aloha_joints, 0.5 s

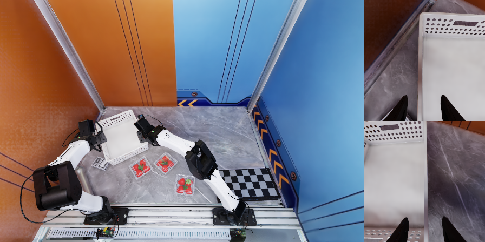R joints 53 135 119 -31 12 19, 411 166 132, 57 40 -71, 50 -86 -8, 45. L joints 16 86 54 -19 -7 -14, 374 430 132, 58 28 -76, 50 -86 7, 44. Camera -132 -66 892, 65 1 -76, 1 -100 -1
[0.279, 1.496, 0.944, -0.332, -0.119, -0.247, 0.47, 0.923, 2.364, 2.080, -0.543, 0.204, 0.339, 0.48]

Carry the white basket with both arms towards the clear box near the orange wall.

[0.304, 1.669, 0.884, -0.101, -0.101, -0.227, 0.48, 0.916, 2.553, 2.206, -0.486, 0.202, 0.332, 0.49]
